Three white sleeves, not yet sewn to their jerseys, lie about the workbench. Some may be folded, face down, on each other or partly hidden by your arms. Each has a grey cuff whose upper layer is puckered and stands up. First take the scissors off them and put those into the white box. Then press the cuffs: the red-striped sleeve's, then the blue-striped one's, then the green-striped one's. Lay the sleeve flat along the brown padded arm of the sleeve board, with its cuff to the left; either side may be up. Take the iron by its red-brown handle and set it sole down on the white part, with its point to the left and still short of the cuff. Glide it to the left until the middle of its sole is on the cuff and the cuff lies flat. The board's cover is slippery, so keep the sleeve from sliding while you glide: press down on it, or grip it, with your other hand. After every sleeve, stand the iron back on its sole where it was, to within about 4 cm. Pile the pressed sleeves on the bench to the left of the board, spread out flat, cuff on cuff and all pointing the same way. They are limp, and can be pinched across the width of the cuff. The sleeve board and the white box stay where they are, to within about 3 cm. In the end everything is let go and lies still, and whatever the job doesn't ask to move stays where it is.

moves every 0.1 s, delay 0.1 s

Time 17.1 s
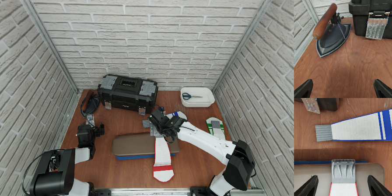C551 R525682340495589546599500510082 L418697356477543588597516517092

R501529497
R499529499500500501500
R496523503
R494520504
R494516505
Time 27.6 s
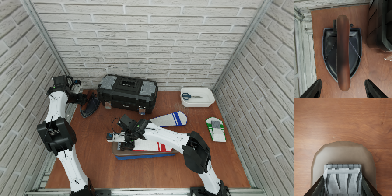C551 R470695322453588495490500599056 L396682391505587549599500489065

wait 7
R501499501500500500524
R501499500500500500524
R501499500500499500515
hold
hold
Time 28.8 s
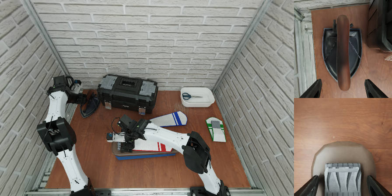C551 R470695322453588495490500599079 L396682391505587549599500489065

hold
R500487501
R500476501
R507467502499504500500
R514464503497508500500
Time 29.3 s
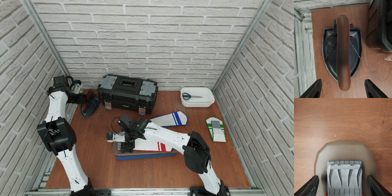C551 R470692321454589494490501599079 L396682391505587549599500489065

R533474503492515498495
R545478506489522497495
R554484508486527498493
R556490509485530499493
R553493506484530501493
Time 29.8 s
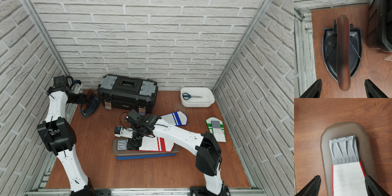C551 R487686321457590493514514598070 L396682391505587549599500489065

R549493505484530502493
R545490507485530505493
R544489509486530507493
R544490509487530509493
R543490508488530510493
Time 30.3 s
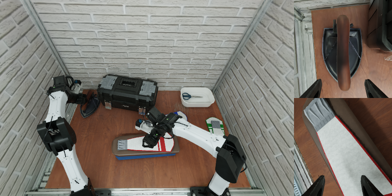C551 R507686322455589491546532583059 L396682391505587549599500489065

R542490508489529511493
R541490509489529512493
R541490509490529514493
R541491509491528515493
R538491508492527515493
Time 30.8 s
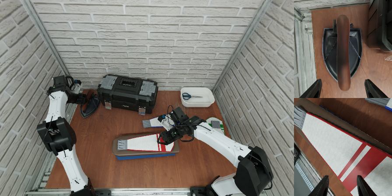C551 R527685323443582497569549553046 L396682391505587549599500489065

R535490509494525515493
R527491508496520513493
R520491507498516511493
R509492506500509508493
R502493506501504505493
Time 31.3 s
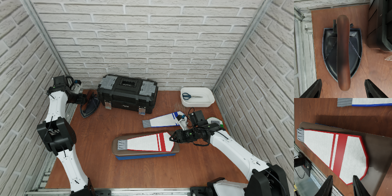C551 R541684324434574509574562526033 L396682391505587549599500489065

R499495505502502503493
R499496505502501502493
R500496505502501502493
R500496505502501501493
R500497504502500501493
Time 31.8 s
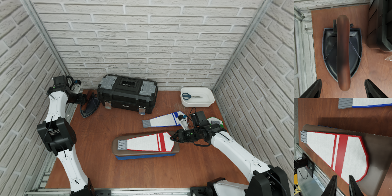C551 R541683325432572510572565524020 L396682391505587549599500489065

R500498503502500501493
R500498503501500500493
R500498502501500500495
R500499501501500500495
R500499501501500500495
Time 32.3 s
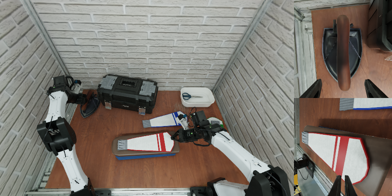C551 R540683325431572511572565525007 L396682391505587549599500489065

R500499501501500500495
hold
hold
R499510500 L500509504
R498521500 L500518509
R498527499 L500528513
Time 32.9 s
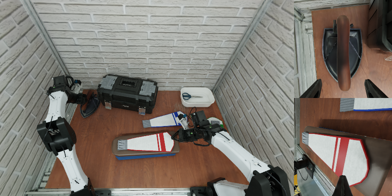C551 R540684326431571512572565526000 L395682392505587550599501489065

R498527500 L500539515
R498524503 L501548516
R498524503 L504551516496500499500
R499524501 L505546514497500499500
R499524500 L505538513
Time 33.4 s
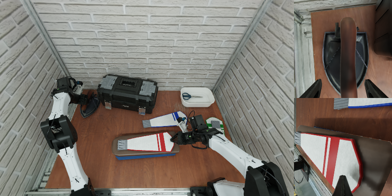C551 R540692326431571513571565526000 L394690397504586551599502489065

R499518500 L503529510
R499513500 L503527507
R500512499498501498500 L503523504497499498460
R500512498497501498500 L504520502497499498460
R501512497497501498500 L504518501497499498460
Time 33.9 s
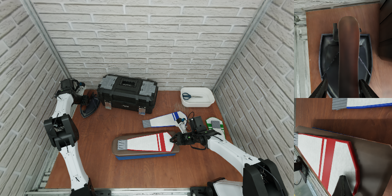C551 R540694327430570514571566527000 L396696400505586551599501488028

R501511497497500498500 L499517501498499500472
R501511497497500497500 L498517501498498500472
R501511497497500497500 L498517501498498500472
R502511497497500497500 L498517501
R502511497497500497500 L498516501
R502511497497500497500 L498516500
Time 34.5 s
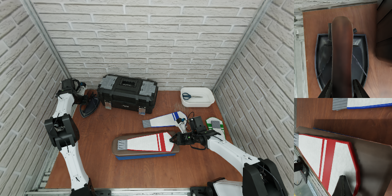C551 R539694327429569514570566527000 L396696400505586551599501489028

R502511497497500497500 L498516500
R502511497497500497500 L499516499
R502511497497500497500 L500515498497500500490
R502511497497501497500 L500516497496501500490
R502511497497501497500 L500515496496501500490
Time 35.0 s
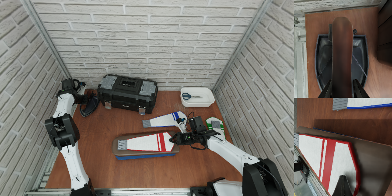C551 R539694327429569514570566527000 L396696402504585553600501490028

R502511497497501497500 L500515495496501500490
R502511496497500497500 L501515494495501500490
R502511496497500497500 L501515494495501500490
R502511496497500497500 L501515493495501500490
R502511496497500497500 L501515493495501500490
R502511496497500497500 L498503491495500499490
R502511496497500497500 L495491489495498499490
R502511496497500496500 L490467483495496499490
R503511496497500496500 L487444477495494499490
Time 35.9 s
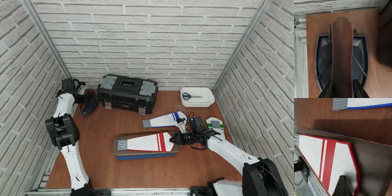C551 R539694327429569514570566526000 L395696403504585553600501491028

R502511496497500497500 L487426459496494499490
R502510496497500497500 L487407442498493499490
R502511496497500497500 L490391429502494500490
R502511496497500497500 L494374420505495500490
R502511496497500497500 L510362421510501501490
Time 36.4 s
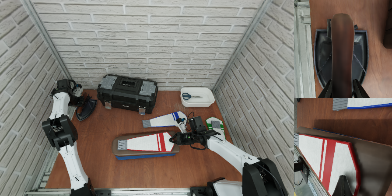C551 R539694327429569514570567526000 L390694389503593538600498496028

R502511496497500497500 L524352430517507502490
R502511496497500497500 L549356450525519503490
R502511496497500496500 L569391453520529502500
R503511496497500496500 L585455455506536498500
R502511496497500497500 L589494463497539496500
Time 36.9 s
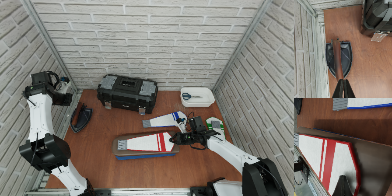C551 R539694327429569514570567526000 L398655368502586551599505487000

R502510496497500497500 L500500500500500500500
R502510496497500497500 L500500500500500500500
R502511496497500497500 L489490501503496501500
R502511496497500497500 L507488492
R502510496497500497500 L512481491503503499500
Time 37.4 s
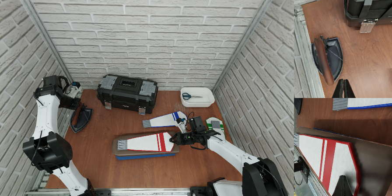C551 R539694327429569514570567526000 L405663368509589544597503475000

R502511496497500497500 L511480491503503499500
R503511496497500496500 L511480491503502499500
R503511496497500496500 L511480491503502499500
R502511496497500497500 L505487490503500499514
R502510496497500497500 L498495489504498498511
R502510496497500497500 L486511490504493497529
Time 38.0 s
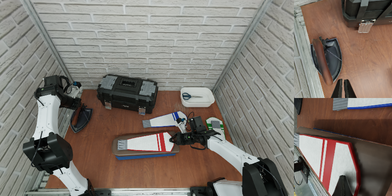C551 R539694327429569514570567526000 L407663366509589544597503474011

R502511496497500497500 L476524495505490497520
R502511496497500497500 L465532498506486497535
R502510496497500497500 L462532501508485498524
R503511496497500496500 L468524507510487499524
R503511496497500496500 L473517512511490501512
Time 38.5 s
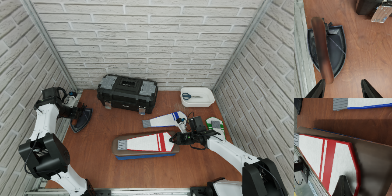C551 R539694327429569514570567526000 L398679361507590542599498487056

R503511496497500497500 L482512519511493501508
R502510496497500497500 L488514522509496501500
R502510496497500497500 L492518524507497500500
R503511496497500496500 L495526524504498500500
R502511496497500496500 L497529521502498499489
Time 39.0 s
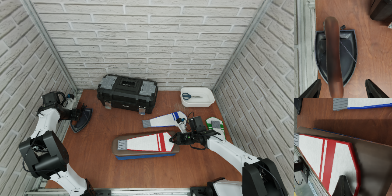C551 R539694327429569514570567526000 L392686366502587550600501494066

R502510496497500497500 L499528519502499499489
R502510496497500497500 L499520517502499500491
R502510496497500497500 L498516514
R502510496497500497500 L499510510
R502510496497500497500 L500508506
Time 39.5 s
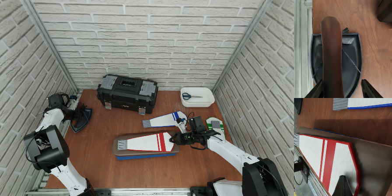C551 R539694327429569514570567526000 L392695371502586551600500495054

R502510496497500497500 L500506504
R503511496497500496500 L500506503
R503511496497500496500 L500506502
R502510496497500496500 L500506502
R502510496497500497500 L500506501
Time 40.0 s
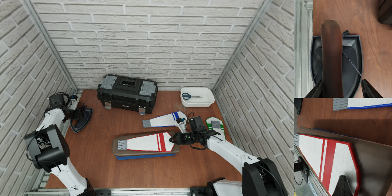C551 R539694327429569514570567526000 L392695372502585552600501495054

R502510496497500497500 L500504500
R502510496497500497500
R502510496497500497500
R503510496497500497500
R503511496497500496500
R503511496497500496500
R503511496497500496500 L495502498499499500500
R502510496497500497500 L491505497
R502510496497500497500 L488508497498498500500
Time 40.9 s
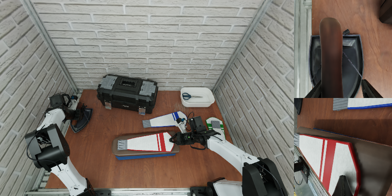C551 R539694327429569514570567526000 L392697372502586551600500496054

R502510496497500497500 L489510499
R502510496497500497500 L489510501
R502510496497500497500 L490508504
R503511496497500496500 L491503505
R503511496497500496500 L492499504
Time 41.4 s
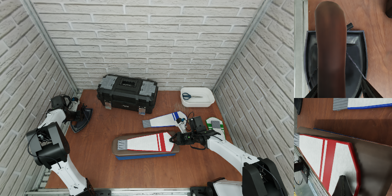C551 R539694327429569514570567526000 L391702372503587549600498497054

R503510496497500496500 L493496503
R502510496497500497500 L493494502
R502510496497500497500 L493495502
R502510496497500497500 L493495502
R503510496497500497500 L494495502
